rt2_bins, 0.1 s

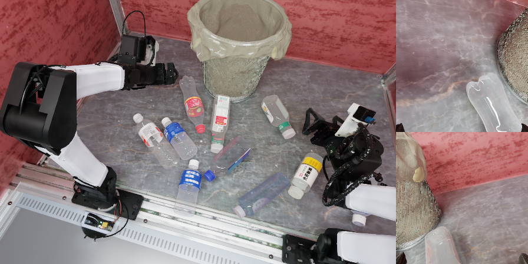R 353 -254 145, 96 25 -11, 20 -92 -35, 91. L 423 261 110, 71 -22 -67, 1 -95 32, 91. Camera -120 2 701, 51 13 -85, 25 -97 0

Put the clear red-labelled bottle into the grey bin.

0 124 136 134 137 125 137 21 130 125 130 124 142 130 0
